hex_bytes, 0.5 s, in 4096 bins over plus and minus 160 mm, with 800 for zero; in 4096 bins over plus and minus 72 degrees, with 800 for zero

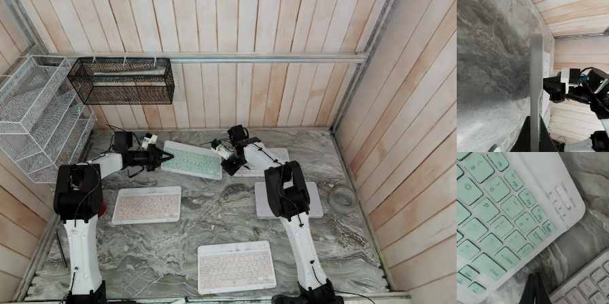R -5 889 638, -36 89 28, 61 0 79, 0. L -229 821 640, 89 34 30, 35 -94 3, 6. Camera 908, 0 78 63, 100 0 0

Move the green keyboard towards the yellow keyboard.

7F88058008047FE7FAFFF801801800800800800FFF
